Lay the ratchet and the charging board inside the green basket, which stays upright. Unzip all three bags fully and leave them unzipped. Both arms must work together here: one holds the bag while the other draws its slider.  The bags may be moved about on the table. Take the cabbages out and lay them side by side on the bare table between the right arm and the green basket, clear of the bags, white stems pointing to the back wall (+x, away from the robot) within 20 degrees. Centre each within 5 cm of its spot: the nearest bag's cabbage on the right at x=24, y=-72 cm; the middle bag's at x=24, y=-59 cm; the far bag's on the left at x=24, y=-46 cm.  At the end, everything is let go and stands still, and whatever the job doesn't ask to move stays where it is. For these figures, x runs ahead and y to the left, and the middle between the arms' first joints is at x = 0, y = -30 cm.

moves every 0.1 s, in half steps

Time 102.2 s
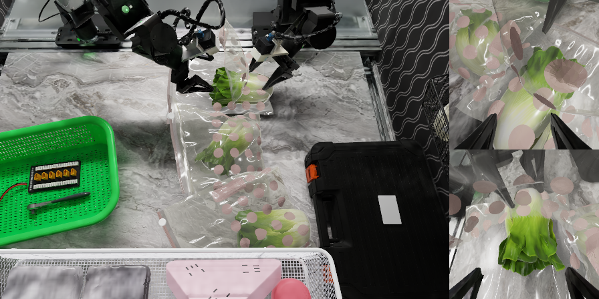C568 R493653365579562501498504400092 L523658366436564458442497582063

R508516490494500500500 L510522516512496492500
R508514490494500500500 L510522516512496492500
R508514490494500500500 L510524516512496492500
R508516492494500500500 L510524516512496492500
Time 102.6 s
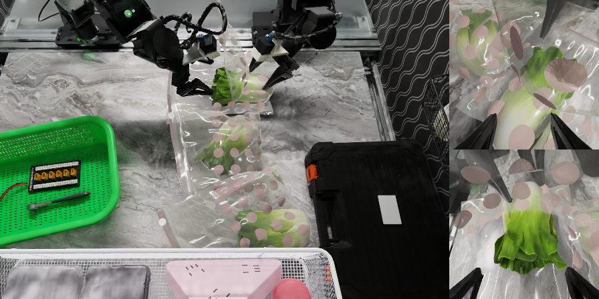C568 R493656365577564501498504400092 L523658366436564458442497582063

R508512492494498498500 L510524516512496492500
R508506494494498498500 L510522516512496492500
R510500494494498496500 L510524516512496492500
R510498494494500496500 L510522516512496492500
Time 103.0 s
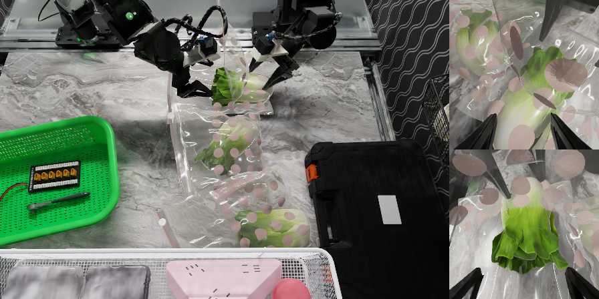C568 R493657365577564501498504400092 L523658366436564458442497582063

R510498494494500496500 L510522516512496492500
R510498494494500496500 L510524516512496492500
R508498496 L510524516512496492500
R506500500 L510524516512496492500
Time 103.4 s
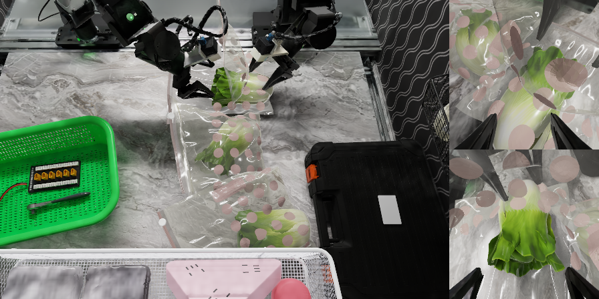C568 R493657364577563499498502400092 L523658366436564458442497582063

L510522516512496492500
L510522516512496492500
L510522516512496492500
L510524516512496492500
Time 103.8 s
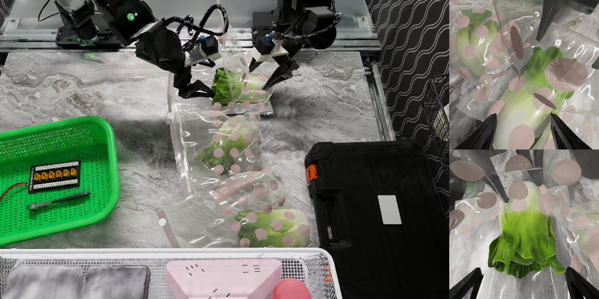C568 R494657364578563499498501400092 L523658366436564458442497582063

L510524516512496492500
L510524516512496492500
R520512498500494498500 L510522516512496492500
R540526496500488498500 L510522516512496492500
R554534494500488498500 L510524516512496492500
R562520492498488494500 L510524516512496492500
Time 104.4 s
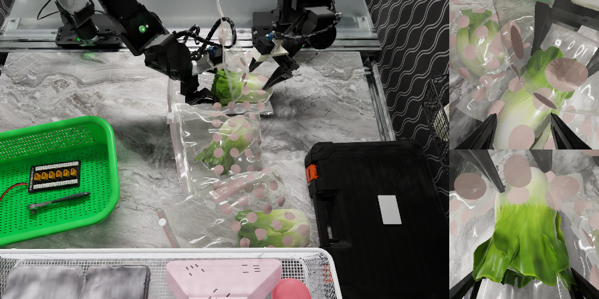C568 R497664364575566502501503400092 L523658366436564458442497582063

R562504494496492490500 L510522516512496492500
R560500496496494488500 L510522516512496492500
R552502500498496490500 L510522516512496492500
R544504500500496494500 L510522516512496492500
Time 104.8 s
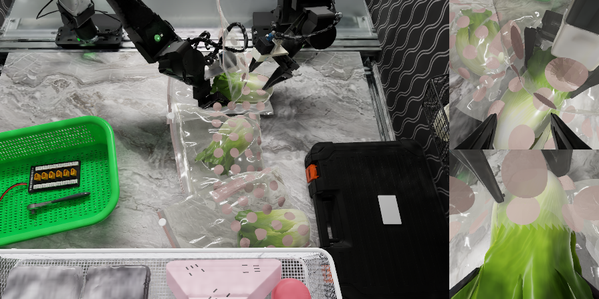C568 R504670365576565505506502400092 L523658366436564458442497582063

R532494494 L510524516512496492500
R524484490500500494500 L510524516512496492500
R516480490500502494500 L510522516512496492500
R514480490500502494500 L510522516512496492500
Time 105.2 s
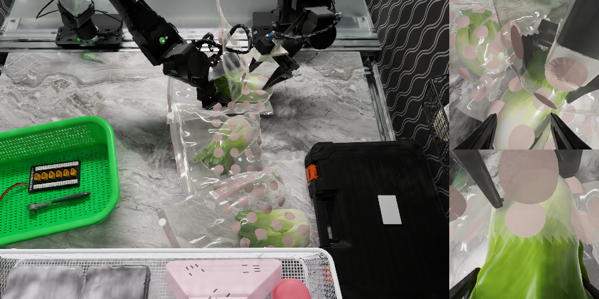C568 R506671365576565506507502400092 L523658366436564458442497582063

R514482492500502494494 L510522516512496492500
R512482492500502494494 L510524516512496492500
R512484494500502496488 L510522516512496492500
R508490496500500498488 L510524516512496492500
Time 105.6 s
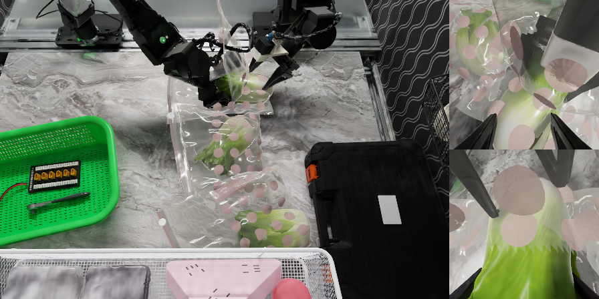C568 R507669364577563505506501400081 L523658366436564458442497582063

R504494498500500498488 L510522516512496492500
R502496498500500498488 L510522516512496492500
R502496498500500498488 L510522516512496492500
R502496500500500498488 L510524516512496492500
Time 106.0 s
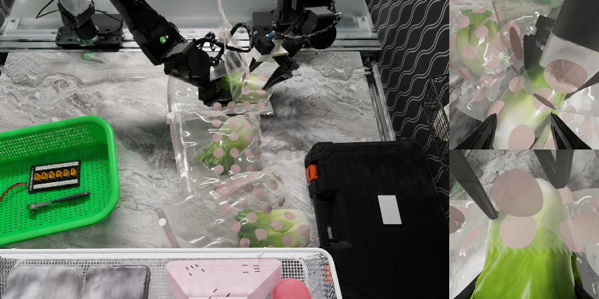C568 R508669364577563505506502400072 L523658366436564458442497582063

R502496500500500498488 L510522516512496492500
R502496500500500498494 L510522516512496492500
R502496500500500498494 L510522516512496492500
R478494500500496498494 L510524516512496492500
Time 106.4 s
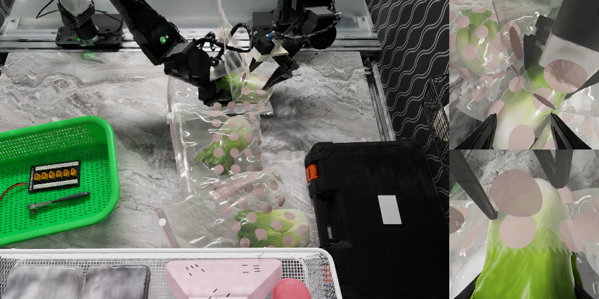C568 R508669364577563505505502400072 L523658366436564458442497582063

R454492502498494498504 L510524516512496492500
R428490504500494500500 L510524516512496492500
R408488506 L510522516512496492500
R400482504502496504500 L510522516512496492500
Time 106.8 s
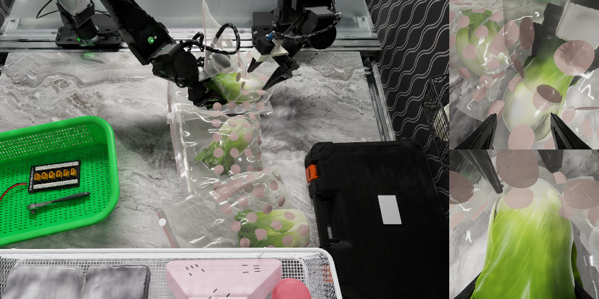C568 R501669364578563506506502400072 L523658366436564458442497582063

R400474508504496504500 L510524516512496492500
R426478512502494502500 L510524516512496492500
R428472520506494504500 L510524516512496492500
R424468524508494508500 L510522516512496492500
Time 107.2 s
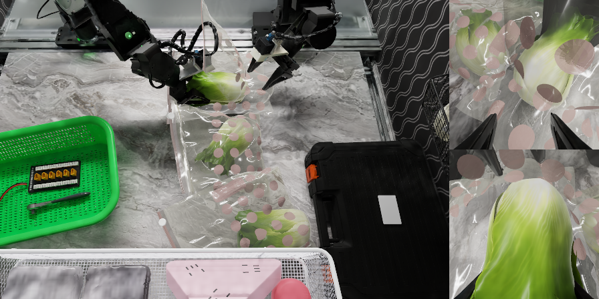C568 R489664362577563505504502400072 L523658366436564458442497582063

R430474526510496508500 L510522516512496492500
R430458520508500506500 L510524516512496492500
R432450522510504506500 L510524516512496492500
R436430516504506502500 L510522516512496492500
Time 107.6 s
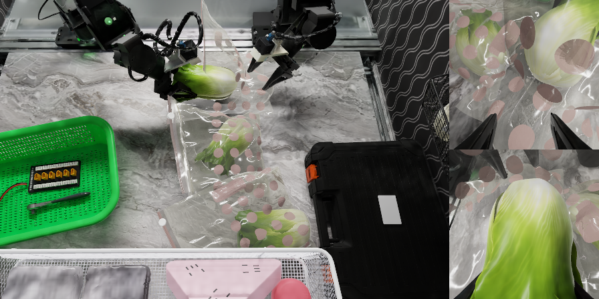C568 R482657361577564503502503400072 L523658366436564458442497582063

R444412508498506496500 L510522516512496492500
R462438510 L510522516512496492500
R476468512 L510522516512496492500
R486492514 L510524516512496492500
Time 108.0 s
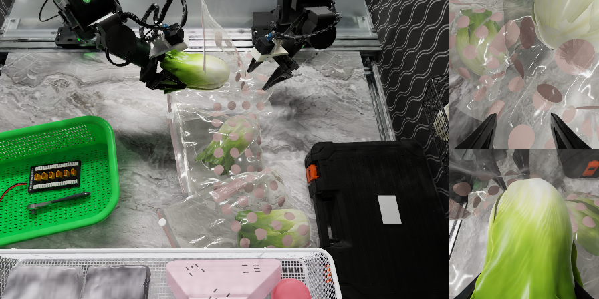C568 R476646360578562498498500400072 L523658366436564458442497582063

R488500514504498502500 L510522516512496492500
R490496512 L510522516512496492500
R492496510 L510524516512496492500
R492496510 L510524516512496492500
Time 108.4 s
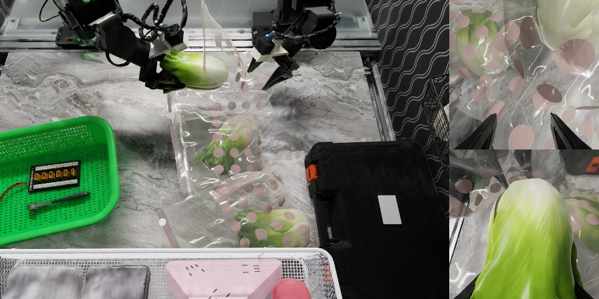C568 R476646361578563499498501400072 L523658366436564458442497582063

R492496508 L510524516512496492500
R494498506 L510522516512496492500
R496502504 L510522516512496492500
R498508504 L510522516512496492500
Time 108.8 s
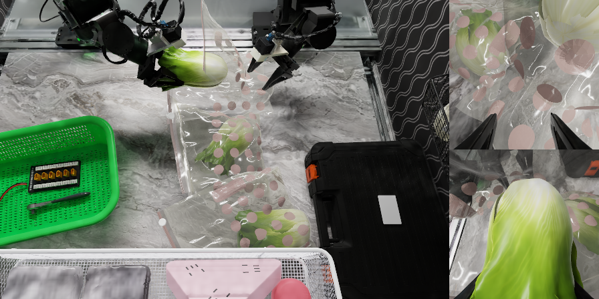C568 R475645361579562500499501400072 L523658366436564458442497582063

R498508504 L510522516512496492500
R498506502 L510524516512496492500
L512522516512496492500
L510524516512496492500
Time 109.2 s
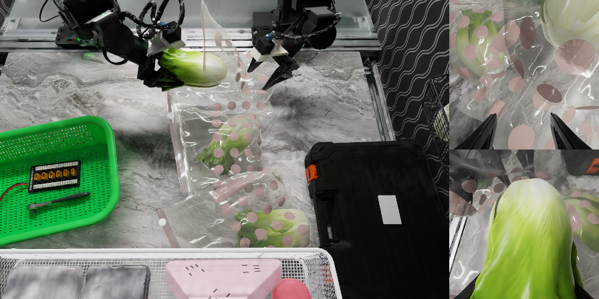C568 R475645362578562500499502400072 L523658366436564458442497582063

L510522516512496492500
R476490496500510500500 L524496516512486488500
R450480494502522502500 L536468516512476484500
R430470492502532502500 L546444518514466480500
R448474492502526502500 L534446514510474488500
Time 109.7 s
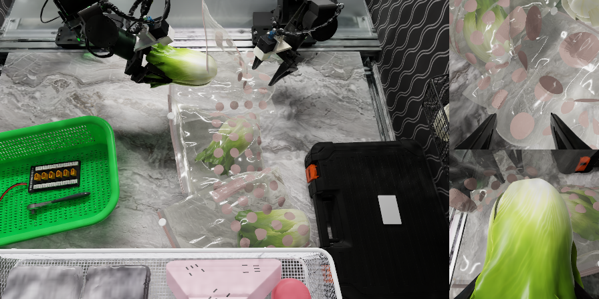C568 R468641362579561493491501400072 L527656368447572456435498576063

R446482492504528504500 L526426502502472492500
R436492492508534508500 L522412496498470494500
R420494492508540510500 L522396490494468494500
R412488494506542508500 L510386484490466496507
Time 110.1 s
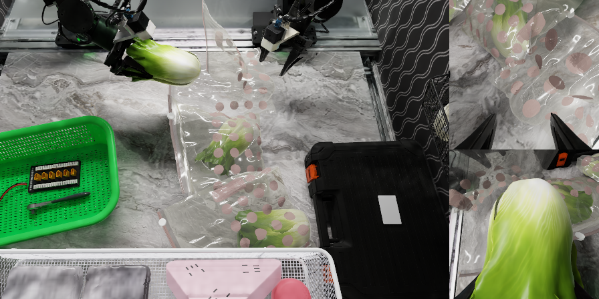C568 R460638362577561484479502402072 L531649368458576451425501567063

R410492496506542508500 L498390486490464496507
R414502498510538508500 L492404488492464498500
R414508498510538508500 L486406482488458500500
R410510498508538506500 L484404476484452500500
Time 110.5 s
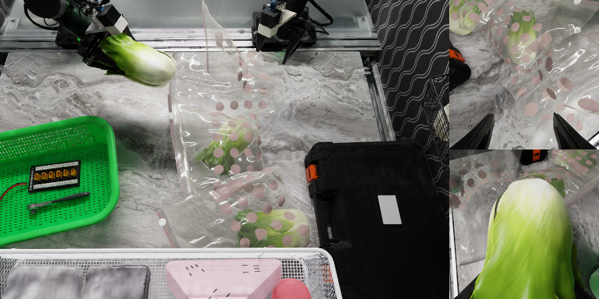C568 R445634361572562468458502409072 L528636367470577444417508556069

R418512500506534506500 L482408474484454502500
R416512500504534504500 L480406468482450504509
R416512496502534504500 L480408466482446504509
R418514496502534504500 L476410468480450506505
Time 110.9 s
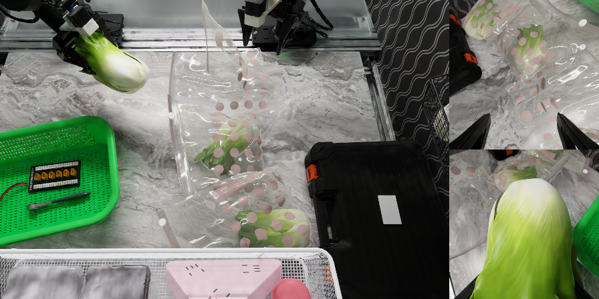C568 R431635361564562454441502420072 L521627364483577438411515542077

R420510498502532502500 L476408468478450506506
R420510498502530502500 L478406470478448508506
R418510498502530502500 L476406472478452508500
R420512502502530502500 L476406474478450508505
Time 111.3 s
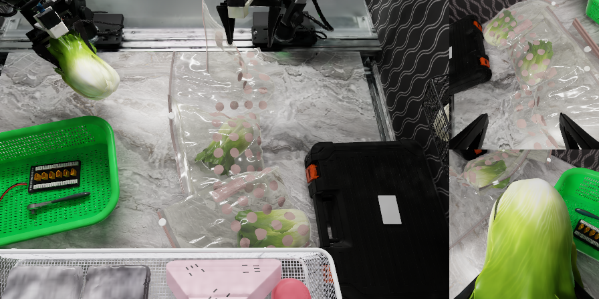C568 R416635359552562441425500434072 L513619359499573432405521524084

R422512504502528500500 L482410478480450508505
R424512506502526500500 L484414482482452506500
R424512504502526500500 L482418482482454506506
R424512504502524498500 L478418484482456504506
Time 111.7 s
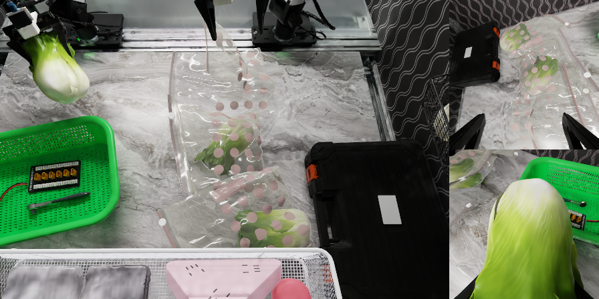C568 R401636360539561431413499450072 L506609355514568428403523503091

R426510504502524498500 L476420484484460504500
R426512504502524498500 L492440492488470506500
R426510502502526498500 L514460500492480506500
R424506500500526498500 L528472508494488504500
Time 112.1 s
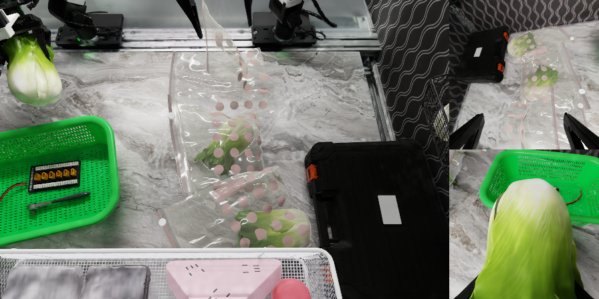C568 R389637360527562426406499465072 L501604353523565427403523491092

R422508498500528498500 L522472506494494504500
R418506496498528500500 L514472504494496506500
R418502494496528502500 L512472504494498508500
R426524496494530504500 L508474502496498508500
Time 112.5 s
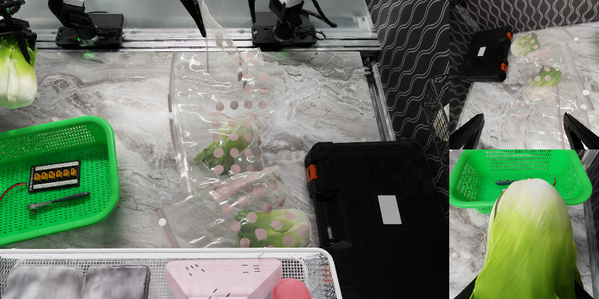C568 R375640361513562423401500484072 L503603353525564427404523488092

R434544498492532506500 L506478502496498506500
R450548500494528504500 L504486500
R464554498496522506500
R470554494496516508500
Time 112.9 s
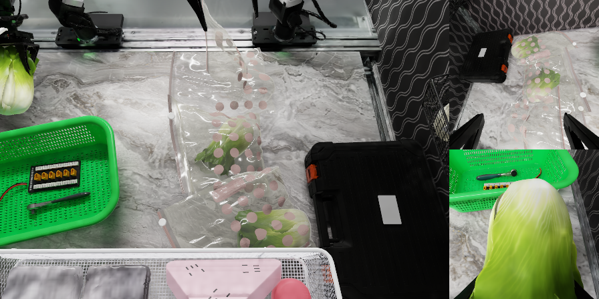C568 R370650362505561421400501495072 L503600353524563426403521487092

R476564496498514508500
R478544496498510506500
R478532494498508508500
R478526492498506506500
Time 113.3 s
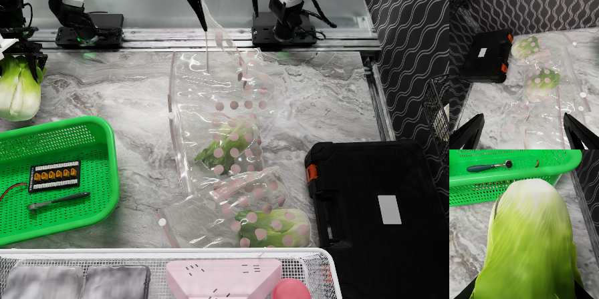C568 R370658362502560420400500498072 L503600353524563426403521487092

R484534496502506504500
R488534498502506502500
R488526498502506502500
R488522498502506502500
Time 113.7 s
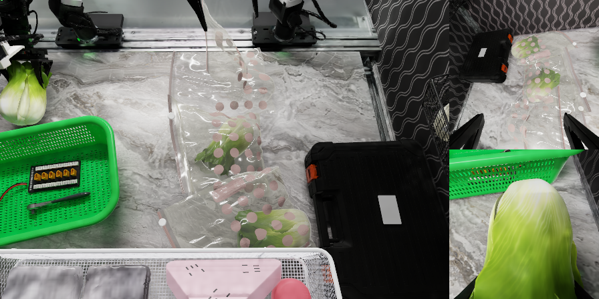C568 R370663363502561421400502498072 L503600353524563426403521487092

R486518498
R488520498
R490522500
R490520500
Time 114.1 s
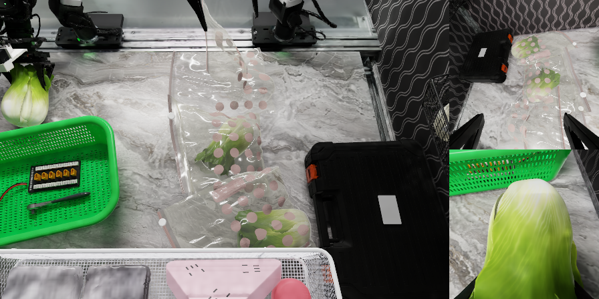C568 R370666363502561421400502499072 L503600353524563426403521487092

R488512498
R488506498
R488504498
R490504500
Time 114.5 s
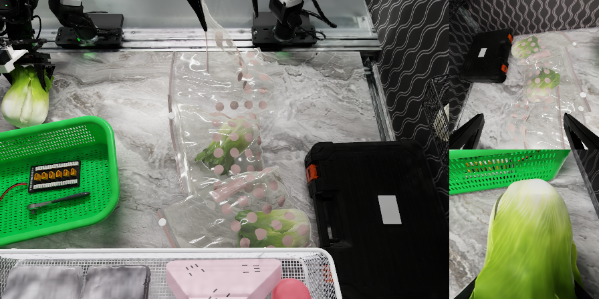C568 R370667363502561421400501499072 L503600353524563426403521487092

R492506500
R492506500
R492506500
R494504502
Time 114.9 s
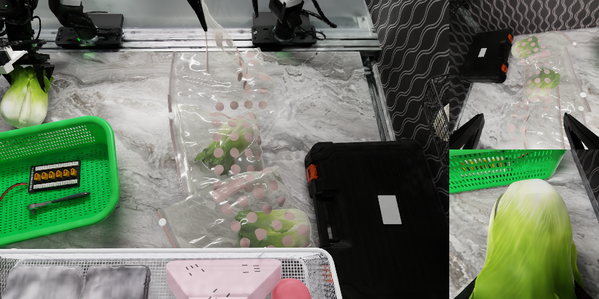C568 R369667363500562421400501500072 L503600353524563426403521487092

hold
hold
hold
hold
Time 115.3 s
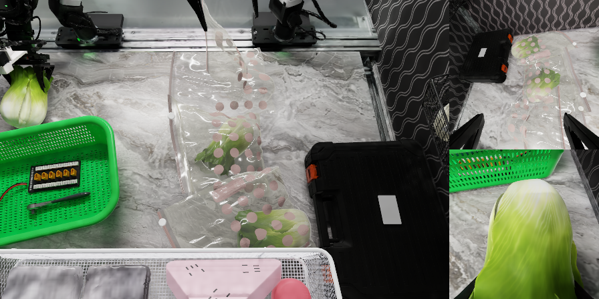C568 R369667363500562422400500501072 L503600353524563426403521487092

R502500500500500498521 L470510502490496502500
R502500498500498498521 L442518504480492504500
R502500500500498498514 L426522504474488506500
L432536502482492498495
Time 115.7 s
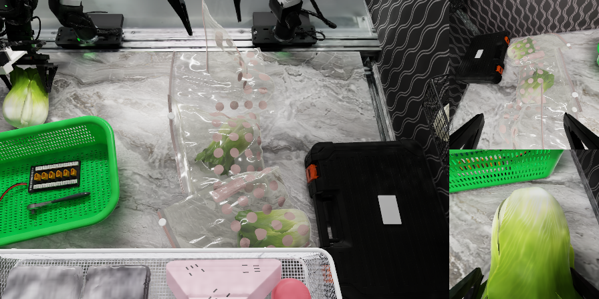C568 R369667363499562422400500501092 L496604354525560424403522486092

L444542498490494492495
L456538498496498490495
L488544494506500482490
L520546492516500476490
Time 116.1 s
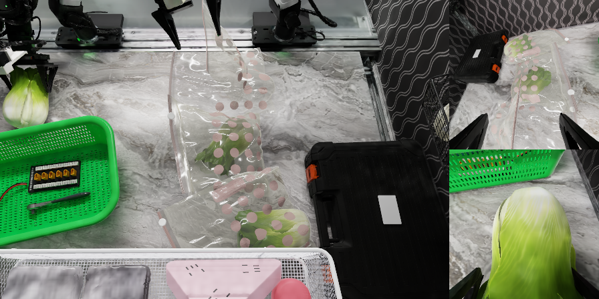C568 R369668363500562422400501501092 L488613354530557424406530485081

R508474514506502494500 L544548488520498474490
R512448530514506488500 L552556484524496472490
R512448530512506488500 L538546490520496480490
R516448520514504490500 L518528498514500488490
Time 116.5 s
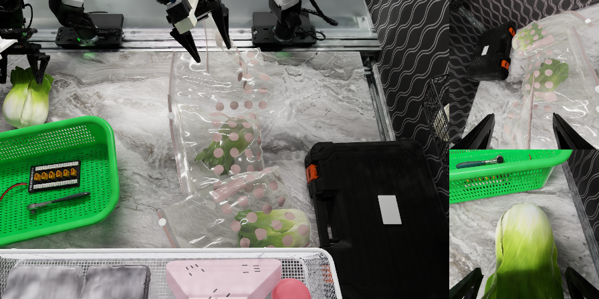C568 R368658364498562421400499503092 L495619351539559429410542485068

R524456510516500490500 L504516502510502496490
R520440500514498496500 L500514504508502496490
R510448498512500500500 L500514504506500498490
R518450492514498500500 L500512504506500498490
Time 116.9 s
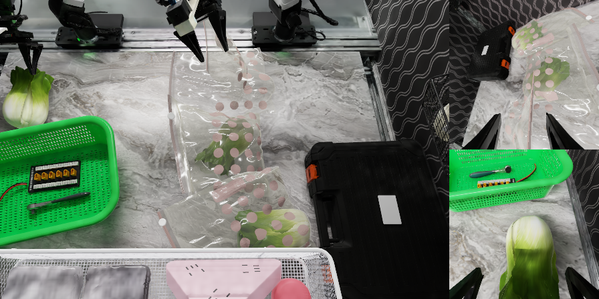C568 R370647363501564423400500499092 L495620351540560430411543486051

R528454488518496498500 L500512504506500498490
R536444480520492500500 L502510504504500498490
R520460488516498500500 L502508502502500498490
R532474490516488498495 L502504502502500498490
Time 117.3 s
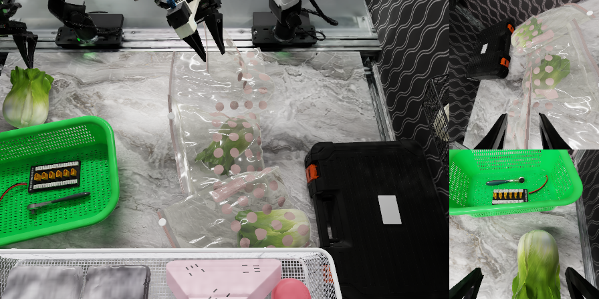C568 R375637358506567426400499490092 L495621352540561431411544487038

R548486492514476496495 L500502500500500500490
R566486486510462496491 L500500500500500500490
R568486486504454498494 L500500500500500500490
R572490490498450498492 L522496498500516500490
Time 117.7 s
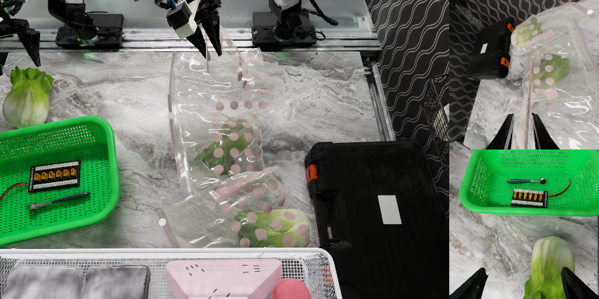C568 R384635355522570432404503472082 L496622352540561432411545488021

R574492490496446496495 L546492498502532498490
R572492490494448496493 L572478498502534500490
R568490488492450496495 L574456492498530506492
R552490492492462498500 L548460488496524506494
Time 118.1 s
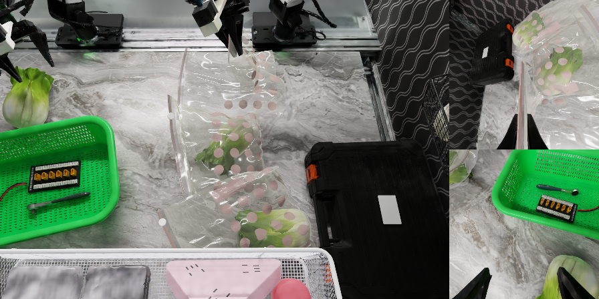C568 R393635354539569439413505451074 L508621353534562429412548500009

R548490492494464498495 L546472490498518504495
R548492492494466498495 L552478492498514504495
R546492492496466498500 L560476494496508506495
R546494494496468496495 L568472498494504508505
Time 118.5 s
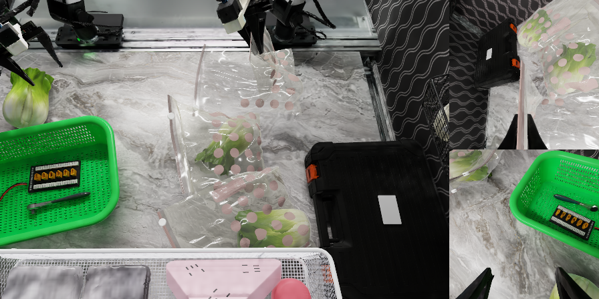C568 R400635352550567445423505436070 L519619353531563429412548505008

R544492494496468496495 L568474496492502508500
R546492494496468496500 L574480496494500508500
R538494498498474498500 L554482496492502508500
R538494498498474496495 L552480494492504508500
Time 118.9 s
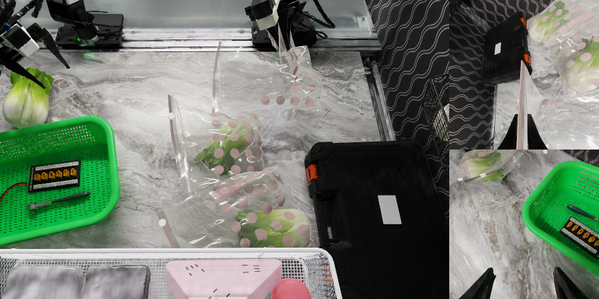C568 R406635350559566453434505425065 L533617354531564429412547503009

R538494498498472496495 L556482490490506506500
R544494496498470496500 L572482490492504506500
R538496500498474496500 L552480490490506506500
R538496502498474496495 L546476486490510506500
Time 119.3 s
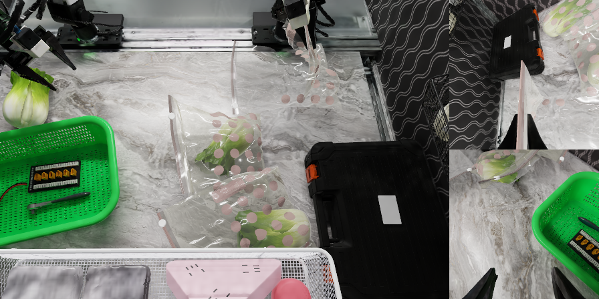C568 R411634348565565461445505417061 L546617354534564431411546499009

R540494500500472496495 L548480484490514506500
R546494498500468496500 L564480484490512506500
R536496500500474496500 L540476484486516506500
R536496502500476496495 L534470478484520504500
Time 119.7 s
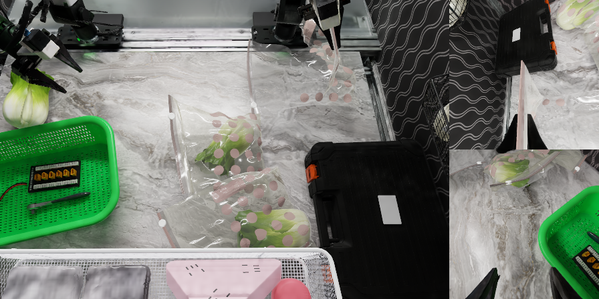C568 R416634347571564469456504410056 L559618355534566433410544498009

R538496504500474494495 L538472474484520502500
R546496500500468494500 L562470474484514502500
R538496504502474494500 L540470474484516500500
R538498504502474496495 L538468466482516500500
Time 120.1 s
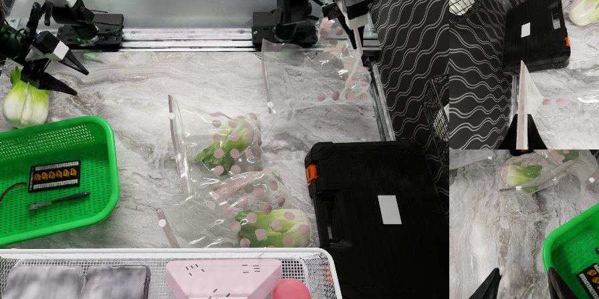C568 R421634345575562477468504405053 L570618356535566434410543495009

R538496506500474496495 L542470458482514498500
R544496502500470494500 L566470458480506498500
R536498506502474494500 L552466460480508496500
R542498506502470494495 L546476460478508494500
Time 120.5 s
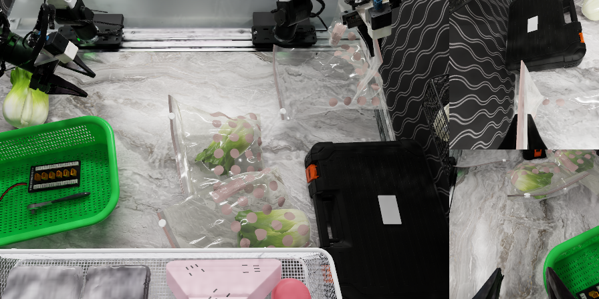C568 R426634343578561486481502402048 L580621353534569436409541495009

R548498506502466494495 L546488460480506492500
R552498506502464494500 L550498462480502494500
R564506498502464494493 L536494468484502494500
R572510492504462494495 L516490476486506496500
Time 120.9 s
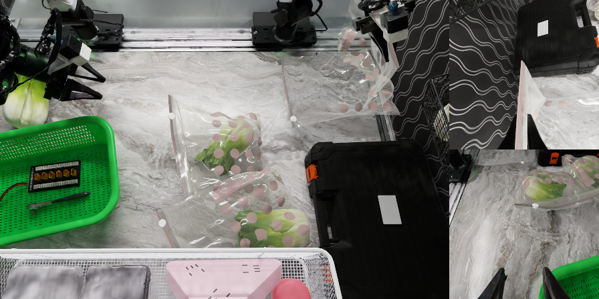C568 R435634341580559499499500400041 L587621350536564433410543492009

R562508492504470496500 L502492482490508498500
R562518490506476496500 L500494484490506498500
R562524490506482498500 L498492484490506498500
R568528484506484498500 L498494484490506498500
